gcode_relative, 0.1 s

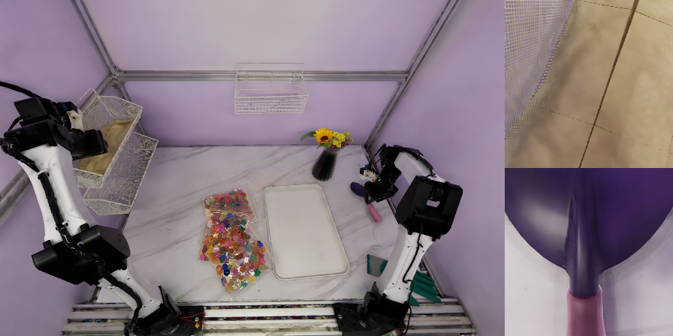R 384 -445 48, -13 0 -99, 21 -98 -3, 42. L 408 527 341, 66 21 -72, 32 -95 2, 54. Camera -54 58 795, 64 -1 -77, -1 -100 1

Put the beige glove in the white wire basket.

T1 G91 G1 X-1.2 Y0.2 Z-5.2 A0.0 B0.0 C0.0 S41.8
T2 G91 G1 X0.4 Y0.1 Z-4.1 A0.0 B0.0 C0.0 S53.0
